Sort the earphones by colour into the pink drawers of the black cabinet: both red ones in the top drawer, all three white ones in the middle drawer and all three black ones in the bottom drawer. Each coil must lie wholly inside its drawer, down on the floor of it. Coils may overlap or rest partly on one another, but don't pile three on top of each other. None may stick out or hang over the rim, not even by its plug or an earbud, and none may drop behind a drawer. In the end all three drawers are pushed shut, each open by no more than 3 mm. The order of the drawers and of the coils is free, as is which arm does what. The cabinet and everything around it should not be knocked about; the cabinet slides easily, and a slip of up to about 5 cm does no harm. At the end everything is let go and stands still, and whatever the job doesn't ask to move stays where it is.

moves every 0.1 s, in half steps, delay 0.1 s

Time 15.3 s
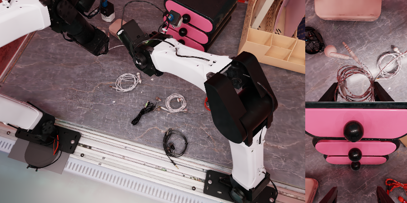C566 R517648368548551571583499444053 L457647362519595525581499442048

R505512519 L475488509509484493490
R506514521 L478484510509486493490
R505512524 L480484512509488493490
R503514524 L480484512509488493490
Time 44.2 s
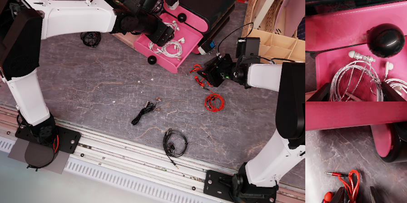C566 R543672360449569551569497572033 L512650384553572544564500423069

R495532481490500503473 L513504515
R495534483490502503488 L504506505
R495534483490502503492 L504506505
R497530482490502503493 L505506505499504498514
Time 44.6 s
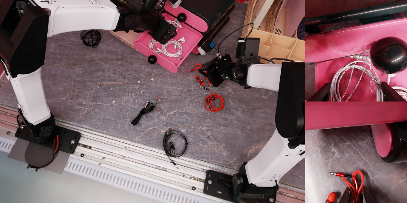C566 R543672360448568552569498572014 L513650386554572544563501423069

R500528484488502501493 L507506502499504498510
R500500484488502501490 L505506503499502498508
R500472484488502501490 L501508502
R500434479488502501490 L494486493
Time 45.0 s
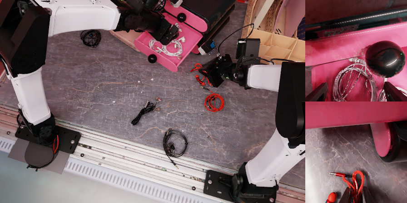C566 R543672359448568551569499572014 L514650386556571543562500421079

R500396479492502500490 L488464487
R501404489 L485446483
R500438492 L480428479
R501474481492502500490 L482402480
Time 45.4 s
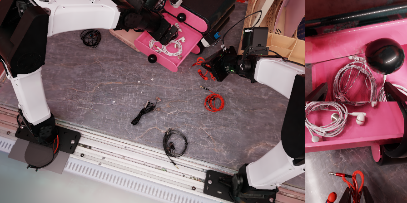C566 R543659359448568552569498572014 L513648384554573542562499421079

R503480472489504499490 L485384483
R506464476494506500490 L477408461505496495500
R508448477498508499490 L466442437503490497500
R511446478499510498490 L454476415501486498485
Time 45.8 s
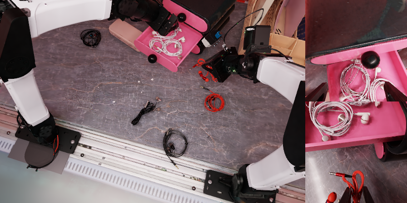C566 R543657355448570549570502572014 L511635382555570545563500422079

R513450478498510499490 L456492408501484498485
R514452477497510497490 L457494412503482497491
R516454477495512497490 L460486424506478492500
R517452479497512497490 L461482428507476490500
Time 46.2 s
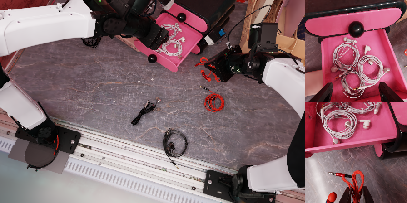C566 R544651352449571549571503570014 L504637367551572547567501425065

R517448481499512498490 L462486430509476489500
R516448481499512498490 L460494432507476490500
R516448481499512496490 L461502436508476492500
R513458488499510496490 L468498461506478492500
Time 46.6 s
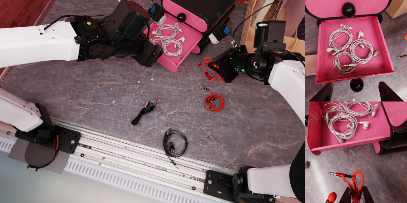C566 R545646349451571551574503567014 L500638354549570552572501430065

R513462488499508496490 L474506472506480492500
R513466488498508499490 L478514481506480492500
R513464486499508498490 L478522479506482492500
R512464490501508498490 L484512481506486492500
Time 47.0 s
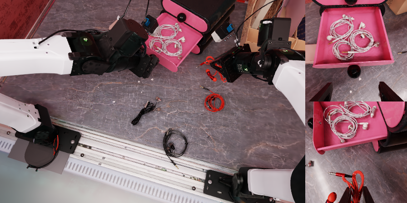C566 R546643347452572551575504566014 L497642349545570556576502435065

R510464491501508498490 L490504494506488490500
R510468493501506498490 L494500502507492490500
R511470495501506498490 L495502504506494490500
R511470495501506498490 L494506502504496493500
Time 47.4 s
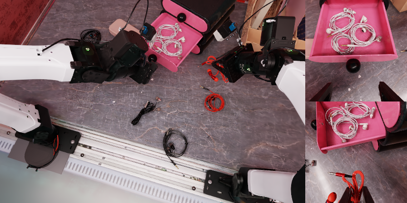C566 R546641346453572551576504565014 L496645348545568558578502438065

R509468495503506497490 L496506501504496493500
R509468495503506497490 L498508501505496495500
R509468495503506497490 L498512501503496497500
R510472497503506497490 L496508501
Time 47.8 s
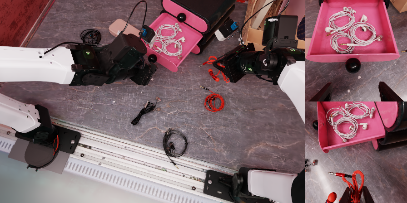C566 R546639345453572551576504564014 L496646349546567559578501438065

R510474499503506497490 L496508501
R508478500503506497490 L494506500
R508478500503506497490 L491506498
R508476500503506497490 L491506498
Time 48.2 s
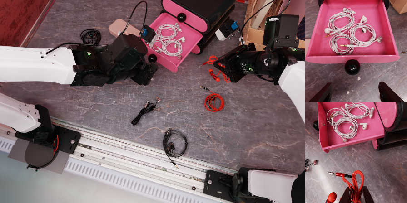C566 R547639345454573551577504564014 L497646349546566559578501438065

R506478500503504497490 L491506498
R506480500 L493504498
R504488501
L499496498
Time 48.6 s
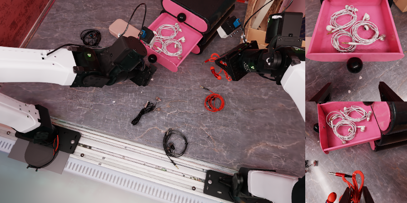C566 R547636345455572553578502563014 L496648349545567560579502439065

L500494500
L500494500
L500496500
L500496500
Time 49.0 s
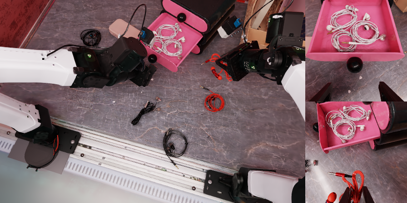C566 R548636344456573553578502562014 L496648349545566560579502439065

L500496500
L500496500
hold
hold
hold
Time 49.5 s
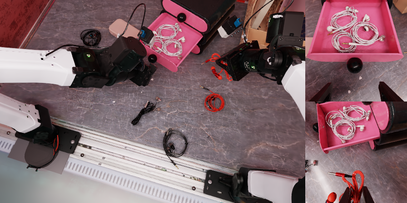C566 R548636344456573553578502562014 L496647349545566560579501439065

hold
L507508509501502498500
L514516519
L520524526501506498500
L525530530502508499500
L525536530502508499500
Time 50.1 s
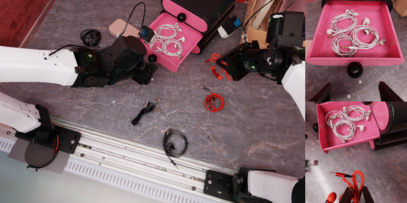C566 R548636344456573553578502562014 L497649352546564561579500439065

L528534527502510499500
L537524535503508497495
L546516545503508497495
L554506553505506495500
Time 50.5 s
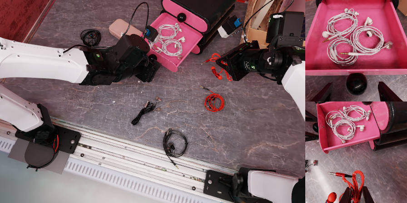C566 R548636344456573553578502562013 L500654357547564561578502438060

L565494561506506492500
L568486564506506490500
L568486566506506490500
L568488566506506492500
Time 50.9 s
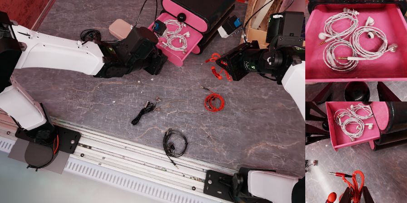C566 R548636344456573553578502562013 L507655365548563562578502438060

L568490564508506492500
L566492565508506492500
L564492565508506492500
L564492565506504492500
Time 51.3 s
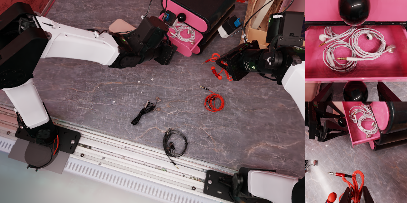C566 R548636344456573553578502562013 L515654375549560564578502438060

L564494565506504492500
L558496561506504492500
L552498554506506492500
L540500541506506492500
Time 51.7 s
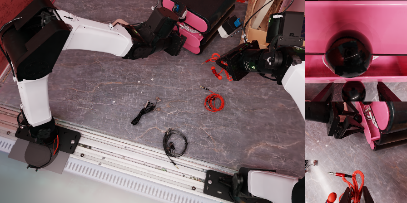C566 R548636344456573553578502562013 L523654383550557565578502438060

L532500533506506492500
L527500524506504492500
L525500522506504492500
L525500522505504495500
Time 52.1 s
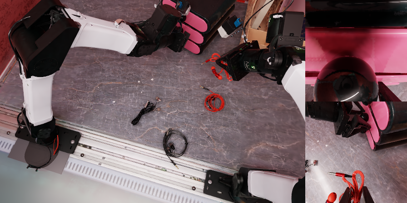C566 R548636344456573553578502562013 L525654386552554566578501438060

L523500523503504495500
L520500519
L517502518
L517502516
